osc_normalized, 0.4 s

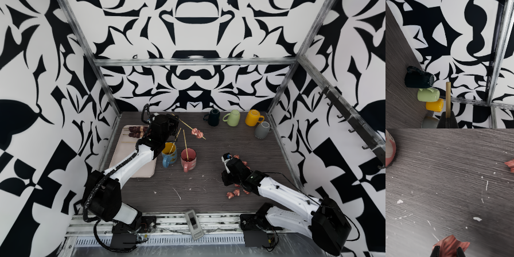R 218 -146 73, 49 27 -83, 35 -93 -10, 17. L 445 105 281, 91 -33 -26, 21 -18 96, 3. Camera -128 41 909, 62 -2 -78, -2 -100 1

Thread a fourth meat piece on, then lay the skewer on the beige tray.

[0.061, 0.077, 0.305, 0.368, -0.184, -0.168, 0.71, 0.000, 0.000, 0.000, 0.000, 0.000, 0.000, 1.00]
